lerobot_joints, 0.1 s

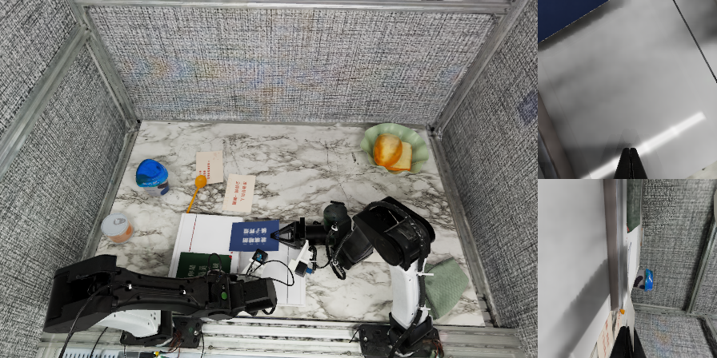R joints 32 120 34 71 -56 -102, 253 20 69, 1 99 -16, 0 16 99, 1. L joints -78 75 31 -27 -23 -48, 114 78 39, 44 -22 -87, -44 -90 0, 0. Camera -132 24 933, 56 2 -83, 4 -100 0
{"right_j1.pos": 32.2, "right_j2.pos": 120.0, "right_j3.pos": 33.6, "right_j4.pos": 71.4, "right_j5.pos": -56.0, "right_j6.pos": -102.1, "right_grip.pos": 1, "left_j1.pos": -77.8, "left_j2.pos": 74.7, "left_j3.pos": 31.4, "left_j4.pos": -27.3, "left_j5.pos": -22.9, "left_j6.pos": -48.3, "left_grip.pos": 0}

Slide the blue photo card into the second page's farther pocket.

{"right_j1.pos": 33.7, "right_j2.pos": 120.5, "right_j3.pos": 34.5, "right_j4.pos": 71.0, "right_j5.pos": -53.7, "right_j6.pos": -100.7, "right_grip.pos": 0, "left_j1.pos": -77.8, "left_j2.pos": 75.4, "left_j3.pos": 30.9, "left_j4.pos": -28.3, "left_j5.pos": -21.8, "left_j6.pos": -48.2, "left_grip.pos": 0}
